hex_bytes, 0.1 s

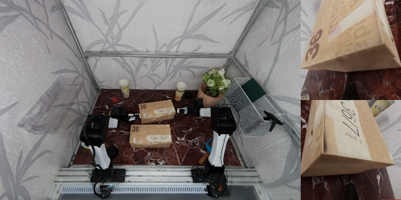R 228 822 608, -85 39 37, 2 -66 75, 0. L -107 823 550, 67 49 56, 15 65 -74, 0. Camera 879, 1 76 65, 100 -1 0

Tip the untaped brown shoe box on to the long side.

81580B84C8027F1802FFF8337E883D8447F57E3FFF
